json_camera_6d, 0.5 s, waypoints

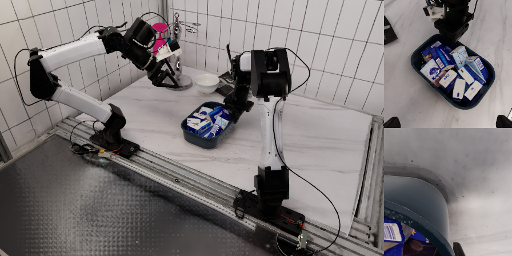R 169 -32 1165, -11 79 60, 85 39 -36, 6. L -66 -172 1033, 75 45 49, 16 59 -79, 90. Camera 718, 1 -80 -59
{"right": {"position": [0.169, -0.032, 1.165], "rotation": [0.523, -0.470, 0.711, 0.845, 0.394, -0.362], "gripper": 0.006}, "left": {"position": [-0.066, -0.172, 1.033], "rotation": [0.646, -0.668, -0.368, 0.161, 0.591, -0.790], "gripper": 0.090}}

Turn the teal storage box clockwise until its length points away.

{"right": {"position": [0.177, -0.033, 1.164], "rotation": [0.553, -0.485, 0.678, 0.829, 0.402, -0.389], "gripper": 0.000}, "left": {"position": [-0.066, -0.172, 1.033], "rotation": [0.647, -0.668, -0.368, 0.161, 0.591, -0.790], "gripper": 0.090}}
